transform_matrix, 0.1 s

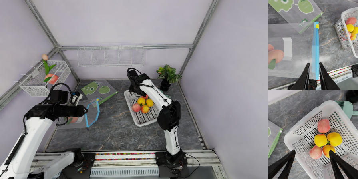R 425 -97 178, 38 -4 -92, -32 -94 -9, 90. L 245 263 215, 43 -26 -86, -8 -96 25, 21. Camera -52 -61 791, 64 -1 -77, -2 -100 0
right matrix: 0.869 -0.316 0.380 0.425 -0.326 -0.945 -0.039 -0.097 0.372 -0.090 -0.924 0.178; gripper: 0.090
left matrix: 0.898 -0.082 0.433 0.245 0.038 -0.965 -0.261 0.263 0.439 0.251 -0.863 0.215; gripper: 0.021

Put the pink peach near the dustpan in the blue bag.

right matrix: 0.853 -0.453 0.260 0.440 -0.425 -0.891 -0.159 -0.142 0.303 0.025 -0.953 0.165
left matrix: 0.898 -0.081 0.432 0.245 0.038 -0.965 -0.260 0.263 0.438 0.250 -0.863 0.215; gripper: 0.016
